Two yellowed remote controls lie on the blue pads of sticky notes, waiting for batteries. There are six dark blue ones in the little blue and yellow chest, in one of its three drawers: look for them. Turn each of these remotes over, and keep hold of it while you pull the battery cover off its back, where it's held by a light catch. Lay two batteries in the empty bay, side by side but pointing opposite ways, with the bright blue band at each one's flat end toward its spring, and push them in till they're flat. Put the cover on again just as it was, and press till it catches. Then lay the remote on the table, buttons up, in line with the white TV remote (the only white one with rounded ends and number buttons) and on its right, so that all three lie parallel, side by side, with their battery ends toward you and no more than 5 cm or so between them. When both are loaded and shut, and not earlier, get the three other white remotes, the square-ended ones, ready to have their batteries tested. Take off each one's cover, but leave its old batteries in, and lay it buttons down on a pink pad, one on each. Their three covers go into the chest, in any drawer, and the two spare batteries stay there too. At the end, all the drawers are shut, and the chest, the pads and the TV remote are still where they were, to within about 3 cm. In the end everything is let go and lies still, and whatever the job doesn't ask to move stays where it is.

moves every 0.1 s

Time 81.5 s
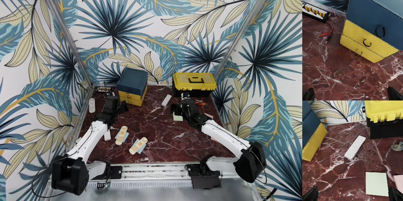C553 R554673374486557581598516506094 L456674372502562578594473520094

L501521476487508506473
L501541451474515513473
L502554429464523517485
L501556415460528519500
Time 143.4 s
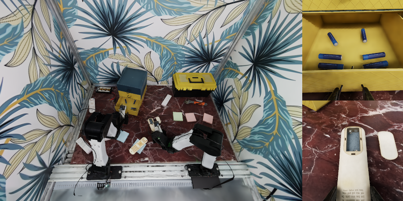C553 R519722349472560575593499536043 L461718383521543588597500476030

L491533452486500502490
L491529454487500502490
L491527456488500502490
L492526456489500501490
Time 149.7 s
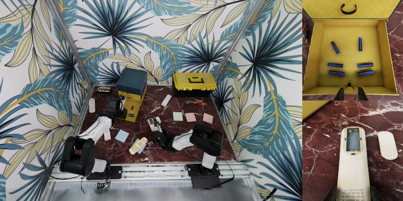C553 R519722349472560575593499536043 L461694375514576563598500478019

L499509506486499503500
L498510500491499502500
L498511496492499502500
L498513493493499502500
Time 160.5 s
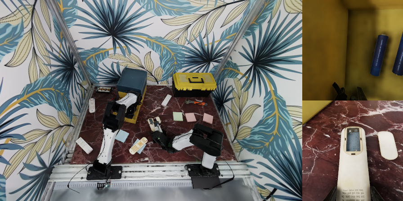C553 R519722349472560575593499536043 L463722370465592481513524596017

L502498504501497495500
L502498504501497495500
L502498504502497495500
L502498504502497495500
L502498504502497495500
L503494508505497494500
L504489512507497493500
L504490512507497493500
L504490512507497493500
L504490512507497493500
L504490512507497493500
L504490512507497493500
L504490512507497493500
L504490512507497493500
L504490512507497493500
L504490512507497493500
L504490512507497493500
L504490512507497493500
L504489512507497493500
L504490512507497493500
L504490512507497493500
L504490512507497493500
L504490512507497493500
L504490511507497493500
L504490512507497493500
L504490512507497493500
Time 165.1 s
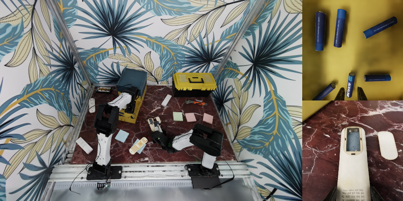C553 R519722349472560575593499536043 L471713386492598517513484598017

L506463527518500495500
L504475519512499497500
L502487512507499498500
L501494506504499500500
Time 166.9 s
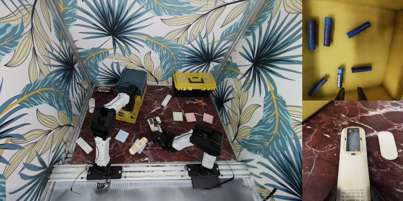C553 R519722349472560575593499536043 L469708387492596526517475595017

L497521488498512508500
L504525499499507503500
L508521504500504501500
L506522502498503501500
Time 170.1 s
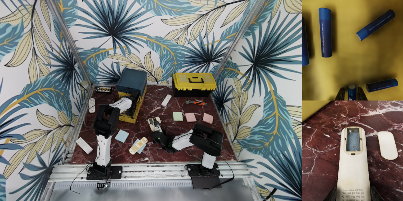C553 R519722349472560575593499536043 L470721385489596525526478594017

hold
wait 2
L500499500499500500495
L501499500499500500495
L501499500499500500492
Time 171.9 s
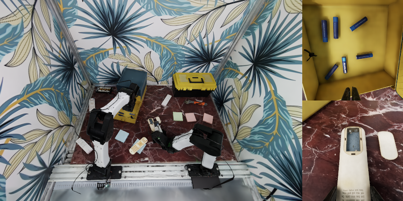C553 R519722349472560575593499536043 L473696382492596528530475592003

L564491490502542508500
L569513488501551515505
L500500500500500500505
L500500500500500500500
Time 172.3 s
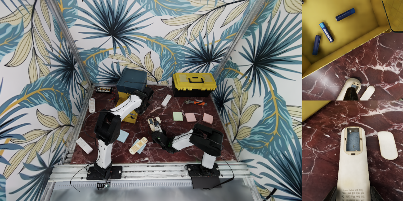C553 R519722349472560575593499536043 L491698378497596528559479578000

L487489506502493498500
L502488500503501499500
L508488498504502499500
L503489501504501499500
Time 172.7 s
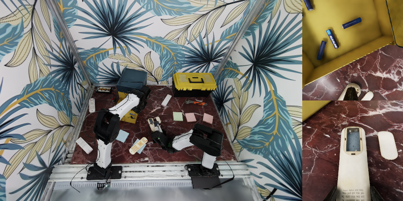C553 R519722349472560575593499536043 L489698379496596527556480580000

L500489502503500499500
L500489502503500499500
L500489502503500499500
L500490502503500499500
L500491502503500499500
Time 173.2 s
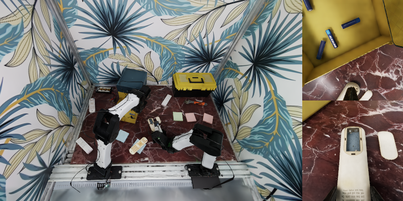C553 R519722349472560575593499536043 L489696379497596528556478580000

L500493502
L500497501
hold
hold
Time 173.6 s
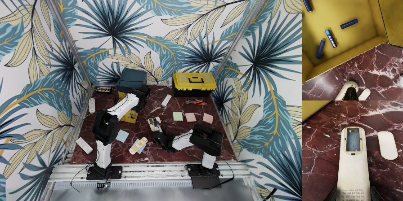C553 R519722349472560575593499536043 L489695379497595530556477580000

hold
L486499501498489497518
L472497502496479493518
L461514505493471493512
L454531506489468494500
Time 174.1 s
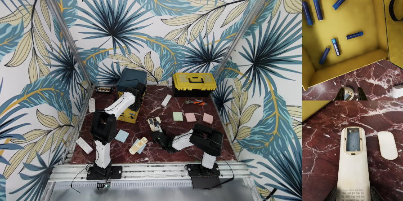C553 R519722349472560575593499536043 L481694382495596529539475589018

L469547504488476495500
L486560502487484496500
L497561498488492498500
L501554497491497499500
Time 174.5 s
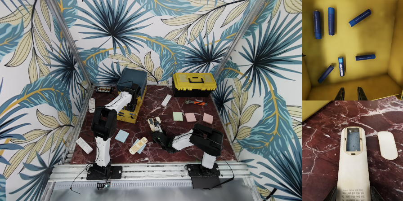C553 R519722349472560575593499536043 L474705384493597522523480595018

L500540494493499499500
L499531493493499499500
L499526492493499499500
L499525491493499499500
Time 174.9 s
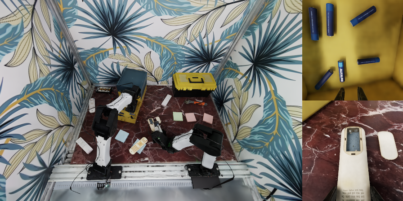C553 R519722349472560575593499536043 L474708385493597522523480595018

L498524491493499499500
L499523491493499499500
L499522491493499499500
L498522491492499499500
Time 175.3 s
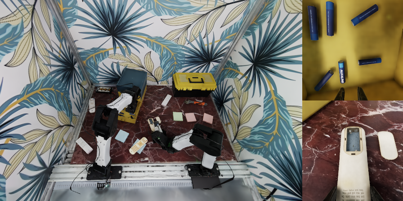C553 R519722349472560575593499536043 L474710384494598520523481596018

L498520491493499500500
L498513494495499500500
L499505496
hold
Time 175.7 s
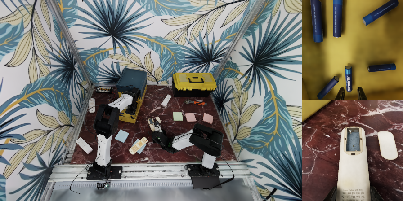C553 R519722349472560575593499536043 L474715383494599516522486597018

hold
hold
hold
hold
hold
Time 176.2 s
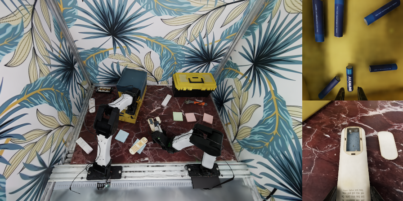C553 R519722349472560575593499536043 L473715382494599515522487597018

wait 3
L500504503502501499500
L499509506503501499500
L498515505
L499517504
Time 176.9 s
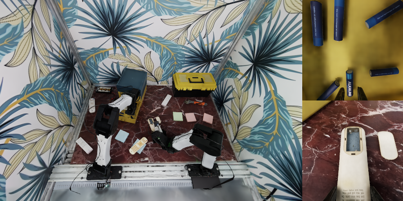C553 R519722349472560575593499536043 L473717383494599516521486597018

L500517502500501500500
L500515500
L500511500
L500507500
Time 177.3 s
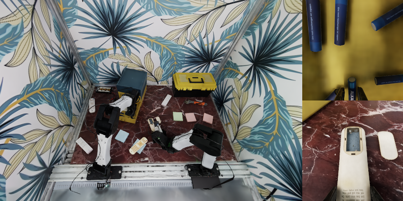C553 R519722349472560575593499536043 L472720382494599515521486597018

L501505501
L501505501
L500505500
L500505500
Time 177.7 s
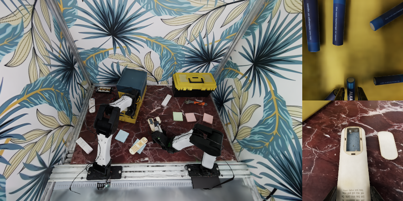C553 R519722349472560575593499536043 L472720383494599516521486597018

L500504500
L500503500
hold
hold
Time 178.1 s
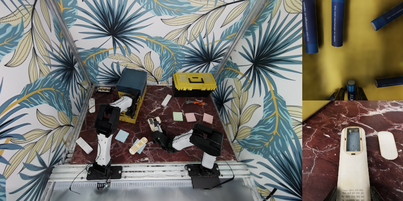C553 R519722349472560575593499536043 L472721383494599516522486597018

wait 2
L500501500
L500502500
L500502500499500500495
L500501500499500500495
L500501500499500500492
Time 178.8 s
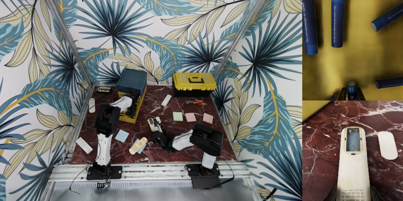C553 R519722349472560575593499536043 L472721383494599516522486597012

L500501500500500500493
L501501500500500500495
L501501500500500500495
L501501500500500500495
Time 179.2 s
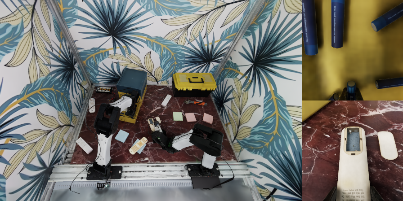C553 R519722349472560575593499536043 L472721383494599516522486597009

L501501500500500500495
L500487497499500501505
L499473493
L498457490
L499443490502499502500
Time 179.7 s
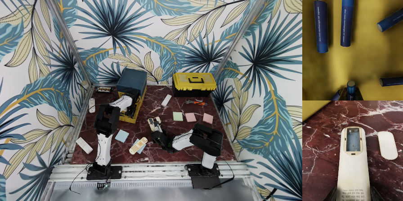C553 R519722349472560575593499536043 L471719380492599511522491597009

L501427492507501502500
L501416494511503502500
L521420495514517503500
L538430495514529505500
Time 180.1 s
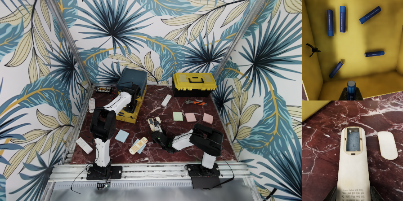C553 R519722349472560575593499536043 L475700380493598520530483594009

L559467491509544508500
L569498489505553512500
L571518483502556515500
L571527483501556516500
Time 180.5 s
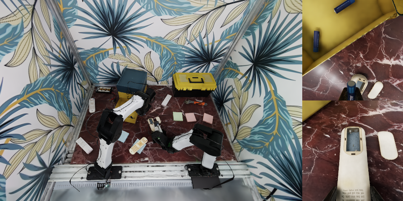C553 R519722349472560575593499536043 L498702373496597523575488566009

L555531486502545513500
L540529490503534509500
L518522497504518505500
L501520500502506504500
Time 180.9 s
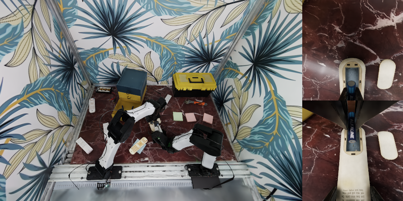C553 R519722349472560575593499536043 L511714367495598521593497537009

L496510502503501503500
L498501504504500502500
L499495506504500501500
L500494506504500501500
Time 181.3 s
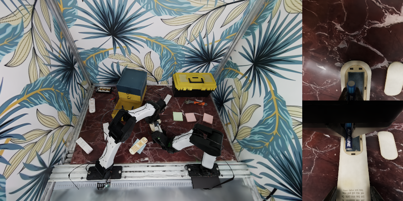C553 R519722349472560575593499536043 L510717367493598520593499536009

L500494505504500501500
L500494505504500500500
L500494505504500500500
L500494503
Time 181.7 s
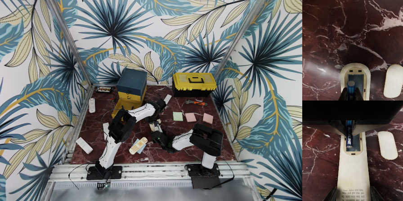C553 R519722349472560575593499536043 L510717368492597522593499537009

L500495501
L500495500
L500495500
L500495500
L500495500
L500495500
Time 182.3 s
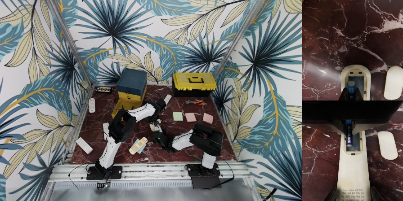C553 R519722349472560575593499536043 L510717368492597523593499537009

L501495500
L501495500
L501497500
hold
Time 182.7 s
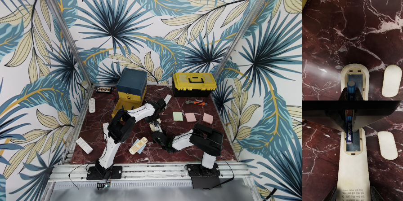C553 R519722349472560575593499536043 L510715369493597524593498537009

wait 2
L500505501
L500509503500500499500
L500512502
L499513500
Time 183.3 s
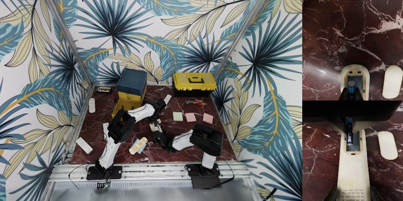C553 R519722349472560575593499536043 L510717368493597524593498536009

L501511498499500500500
L503508496
L503505497
L502505498
L502505498
L502505498
L502505498
L502505498
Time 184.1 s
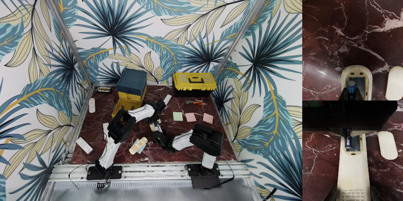C553 R519722349472560575593499536043 L510718368493597524593498536009

L502504498
L501504499
L501504499
L500504499
